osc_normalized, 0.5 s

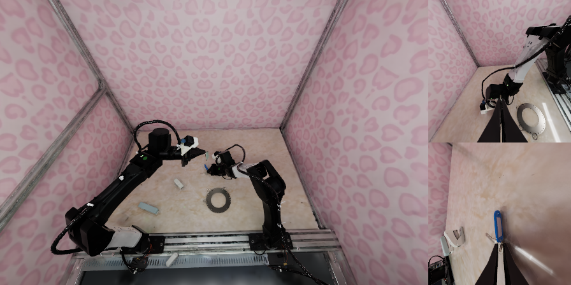R 379 -14 17, 26 70 -66, 24 -71 -66, 9. L 295 5 341, 19 -94 -27, -97 -14 -20, 2. Camera -101 -45 888, 63 0 -77, -2 -100 -1

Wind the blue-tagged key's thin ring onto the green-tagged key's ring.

[-0.004, -0.005, 0.086, 0.001, 0.000, -0.012, 1.00, 0.005, -0.013, -0.004, 0.000, 0.000, 0.000, 1.00]
